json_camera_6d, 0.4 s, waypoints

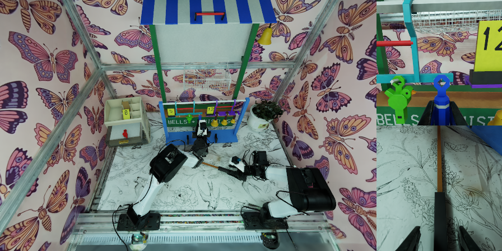R 242 257 901, -76 15 64, 35 -73 59, 42. L 68 -22 909, -6 -90 44, 100 -4 5, 15. Camera 903, -1 -63 -78
{"right": {"position": [0.242, 0.257, 0.901], "rotation": [-0.553, -0.669, -0.496, 0.350, -0.727, 0.590], "gripper": 0.042}, "left": {"position": [0.068, -0.022, 0.909], "rotation": [0.024, -0.437, -0.899, 0.998, -0.041, 0.047], "gripper": 0.015}}

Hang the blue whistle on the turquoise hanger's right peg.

{"right": {"position": [0.242, 0.257, 0.900], "rotation": [-0.553, -0.670, -0.495, 0.350, -0.727, 0.591], "gripper": 0.042}, "left": {"position": [0.067, -0.032, 0.921], "rotation": [0.010, -0.440, -0.898, 0.999, -0.044, 0.032], "gripper": 0.010}}
